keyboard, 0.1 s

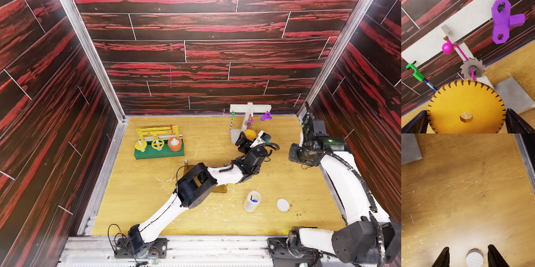R 394 671 416, 13 90 41, 95 1 -32, 40. L 231 734 574, 7 9 99, 85 52 -11, 77. Camera 885, -1 77 63, 100 1 0

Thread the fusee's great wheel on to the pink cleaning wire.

L> d2 x40
